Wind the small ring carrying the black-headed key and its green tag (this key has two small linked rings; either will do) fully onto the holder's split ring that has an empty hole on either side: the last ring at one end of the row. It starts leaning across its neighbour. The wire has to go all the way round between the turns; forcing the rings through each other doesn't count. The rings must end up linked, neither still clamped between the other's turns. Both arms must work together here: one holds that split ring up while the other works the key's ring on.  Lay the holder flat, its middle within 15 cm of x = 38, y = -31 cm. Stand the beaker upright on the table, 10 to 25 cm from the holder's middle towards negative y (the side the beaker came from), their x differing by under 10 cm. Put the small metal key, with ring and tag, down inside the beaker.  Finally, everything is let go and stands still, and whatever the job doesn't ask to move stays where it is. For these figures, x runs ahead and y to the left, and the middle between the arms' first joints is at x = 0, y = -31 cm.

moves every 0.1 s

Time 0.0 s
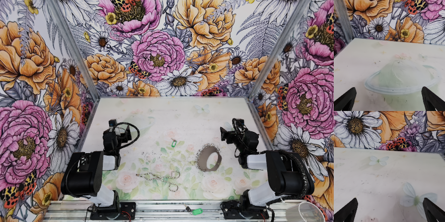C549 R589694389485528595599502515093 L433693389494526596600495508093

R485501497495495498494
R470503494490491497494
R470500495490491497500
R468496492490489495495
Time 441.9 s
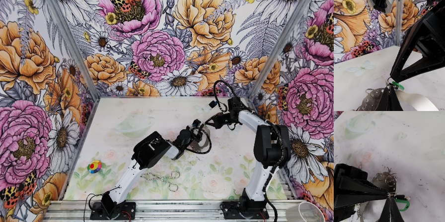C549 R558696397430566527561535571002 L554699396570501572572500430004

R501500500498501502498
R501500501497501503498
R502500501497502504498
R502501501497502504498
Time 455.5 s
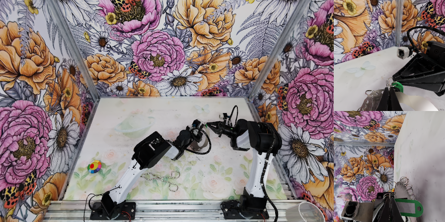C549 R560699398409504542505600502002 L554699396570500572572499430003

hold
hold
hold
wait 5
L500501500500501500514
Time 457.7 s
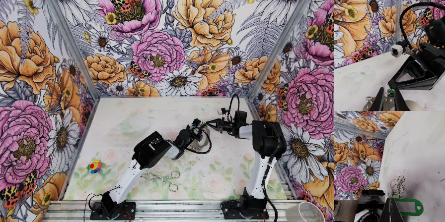C549 R560701401407518532526595519002 L555696397570496572572499430015

R499488492514491484498 L498512498492501508500
R499487493514492484498 L498511498491501509500
R498485493514492483498 L498506498491500509500
R499483494515492483498 L498500497491500509500
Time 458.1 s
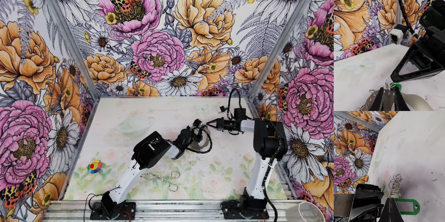C549 R561702400409530528539587531002 L555700397570506572572500430015

R497482494515492482498 L497496497492500508500
R496481494515492482498 L497496497492500508500
R496481495515493482498 L497499497491501508500
R496480496515493482498 L497501497491501508500
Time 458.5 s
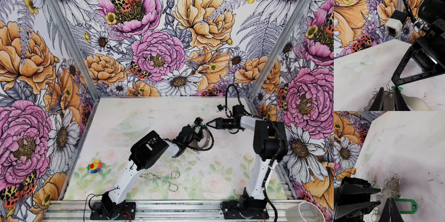C549 R560702399414544526551574543002 L555700397569513571572500430015

R497480497515494482498 L497500497491501508500
R497479498515494482498 L497498497491500508500
R497478499515495482498 L497497497491500508500
R497478500515495482498 L496496497491500508500
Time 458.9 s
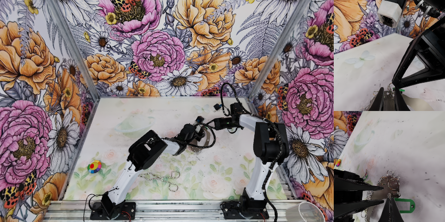C549 R559702397421556526560559554002 L555700397568522570572501430015

R497478500515495482498 L496497496491500508500
R497479501515496482498 L495499496491500508500
R499479502512497487498 L495499496492500506500
R500480502508499492498 L495499496494500504500
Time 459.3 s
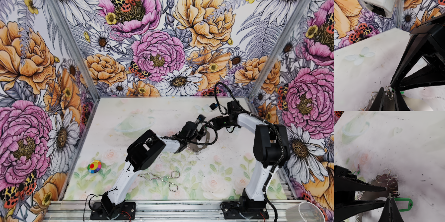C549 R558701397430566528566543562002 L555700397567529569572501430015

R501481502505500497498 L495498495495500503500
R501481502504500499498 L495495496496500502500
R499479502505500500498 L496493496497500501500
R499478502505500501498 L496492496
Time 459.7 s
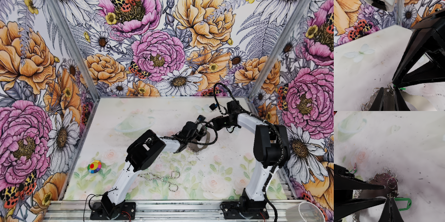C549 R559701397432568529567541562002 L555702397566531568572501430015

R498478502505500501498 L496491497
R498478502505499501498 L496491497
R498478502505499501498 L497491497
R498478502505499501498 L497491497
R498478502504500501498 L496491497
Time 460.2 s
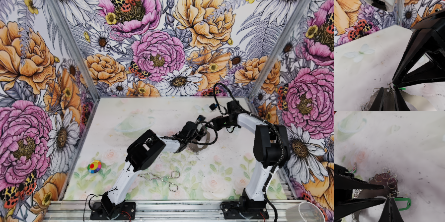C549 R559702397432568529567540562002 L555702397566531568572501430015

R498478502504500501498 L496491497
R498478502504500502498 L497491497
R498477502504500502498 L497491497
R497477502504500502498 L497491497
R498477502504500502498 L496491497
R498477502504500502498 L497491496
R498477502504500502498 L497492497
R498477502504500502498 L497495497
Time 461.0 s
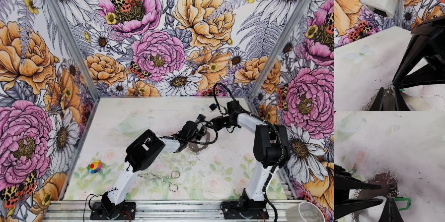C549 R559701397432568529567540562002 L555700397566531568572500430015

R498477502504500502498 L497497497
R498479502504500502498 L497497497
R497484503503500502498 L497497497
R498491502 L497497497
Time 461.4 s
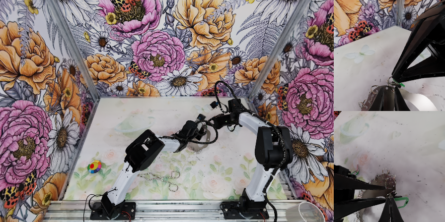C549 R559697397432567531567538564002 L554699396566531568572500430015

R498497500 L497499498
R498498500 L497504498
R498498500 L497507498
R498498500 L497508498
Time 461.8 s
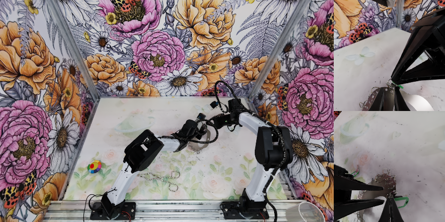C549 R559697397432567531567538564002 L554697396566531568572500430015

R498498500 L497508499
R498498500 L497508499
R498498500 L497507499
R498498500 L497507499
R498498500 L497507499
L498507499
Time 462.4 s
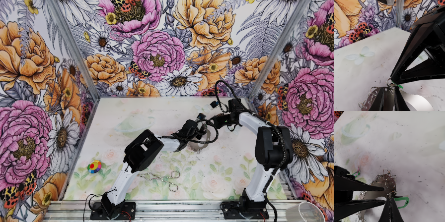C549 R559696397432566531567539563002 L554698396566531568572500430015

L498507499
L498507499
L498507499
L498506499
L498507499
L498506499
L498506499
L498506499
L498506499
L498506499
L498506499
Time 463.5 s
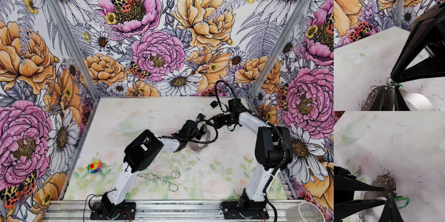C549 R558696397431566531566539564002 L554698396566532568572500430015

L499504499
L499503499
L500502500
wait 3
L501501499
L501501499
L502501499
L503501500
L503502501
L504502502
L504502502
L504501502
L504501502
L504501502
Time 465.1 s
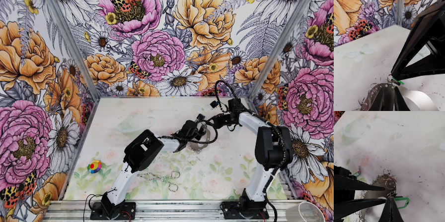C549 R558696397431566531566539564002 L554699396566533568572500430015

L504501502
L504501502
L504501502
L503503501
L502506500
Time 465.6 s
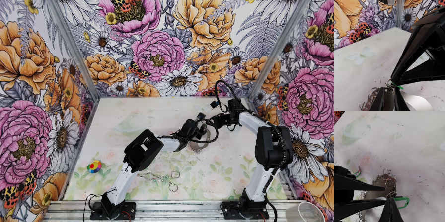C549 R558696397431566531566539564002 L554697397566531568572500430015

L501508499
L501508499
L501508499
L501508499
L501508499
L501508499
L501506499
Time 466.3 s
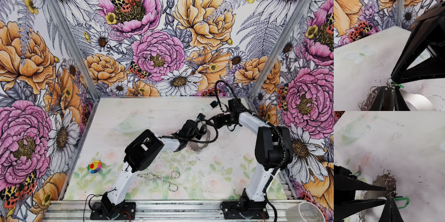C549 R558696397431566531566539564002 L554699396566532568572500430015

L501503500
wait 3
L502500500
L502500501
hold
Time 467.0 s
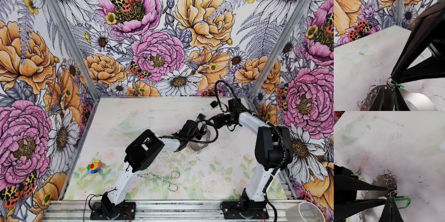C549 R558696397431566531566539564002 L555699397566532568572500430015

hold
hold
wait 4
L500500500500500500495
L500500500500500500495
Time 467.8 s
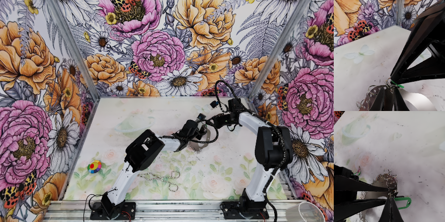C549 R558696397431566531567539564002 L555699397566532568572500430013

L500500500500500500495
L500500500500500500495
L500500500500500500495
L499500501500500500495
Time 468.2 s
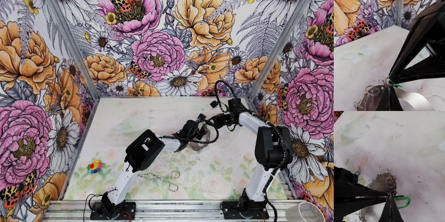C549 R559696398432566532567538564002 L555699396566532568572499430002

hold
hold
hold
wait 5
L498500499500500500517
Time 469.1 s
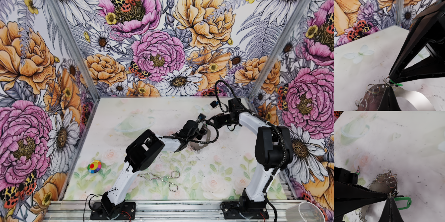C549 R559696398432566532567538564002 L555699397566532568572499430002

L497499498500500501517
L498500498500500501512
R501501501 L498500498
R502502501499501499499 L498500498502499499500
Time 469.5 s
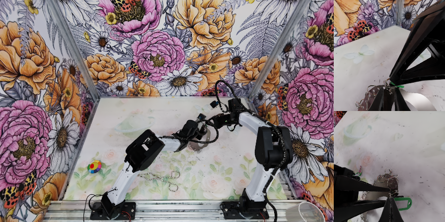C549 R558696397431565531566540564002 L555699397566532568572499430016

R502502501498502499499 L498500497504498497500
R502501501496503499499 L498500497506497495500
R502502501495504499499 L498502496507496494500
R501503502494505500499 L499503496507495494500
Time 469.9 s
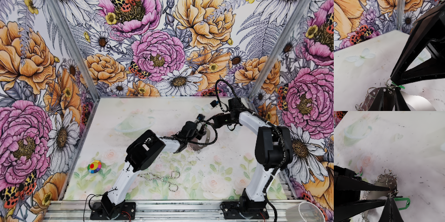C549 R558695397431565531566541563002 L555698397567525570573499431016

R502504501493505500499 L498504497507494495500
R502506500492505499499 L498505496507494495500
R501506500492505500499 L498506496507494495500
R501507499491505500499 L497507495506494495500
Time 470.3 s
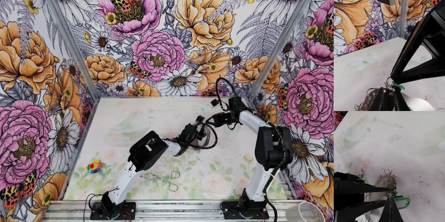C549 R558694398431566531568543559002 L555698398564516575576500435016

R501509499491505500499 L497508495506495495500
R500509499492504500499 L497508495504496497500
R500510499493503500499 L496508495502497499500
R501510500495502499499 L496504495
